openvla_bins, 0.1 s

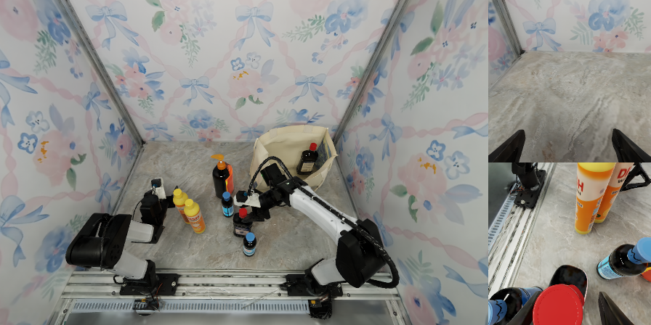R 0 189 765, -75 50 43, -15 -76 63, 53. L -355 122 924, -10 -56 82, 100 -6 8, 92. Camera 889, 1 -63 -78

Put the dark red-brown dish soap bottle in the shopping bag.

128 128 128 128 128 128 147 128 128 128 128 128 128 255
